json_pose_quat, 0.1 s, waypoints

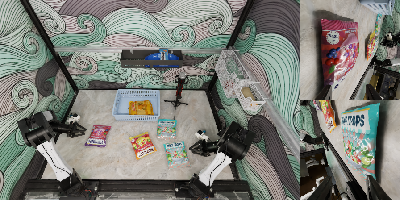R 195 -322 71, 1 89 -46, -2 -46 -89, 45. L 309 360 73, 7 -88 -47, 6 -47 88, 44. Camera -118 -74 912, 64 1 -77, 1 -100 0
{"right": {"position": [0.195, -0.322, 0.071], "rotation": [0.519, -0.855, 0.011, 0.001], "gripper": 0.045}, "left": {"position": [0.309, 0.360, 0.073], "rotation": [0.514, 0.856, 0.045, 0.015], "gripper": 0.044}}

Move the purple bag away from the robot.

{"right": {"position": [0.195, -0.321, 0.071], "rotation": [0.519, -0.855, 0.007, -0.003], "gripper": 0.043}, "left": {"position": [0.313, 0.359, 0.055], "rotation": [0.509, 0.860, 0.041, 0.020]}}
